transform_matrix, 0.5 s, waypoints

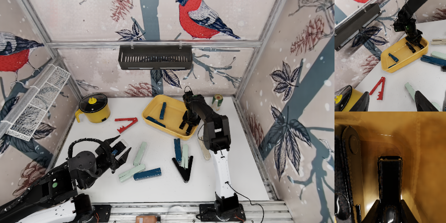R 477 -214 28, 11 -9 -99, -44 -90 3, 26. L 197 119 288, 83 -50 -24, -54 -66 -52, 60. Camera -128 -54 869, 65 -1 -76, -1 -100 0
right matrix: 0.892 -0.438 0.111 0.477 -0.429 -0.898 -0.092 -0.214 0.140 0.034 -0.990 0.028; gripper: 0.026
left matrix: -0.102 -0.544 0.833 0.197 -0.563 -0.659 -0.499 0.119 0.820 -0.520 -0.239 0.288; gripper: 0.060

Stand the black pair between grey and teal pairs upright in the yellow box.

right matrix: 0.894 -0.430 0.124 0.478 -0.423 -0.902 -0.081 -0.211 0.147 0.020 -0.989 0.025; gripper: 0.041
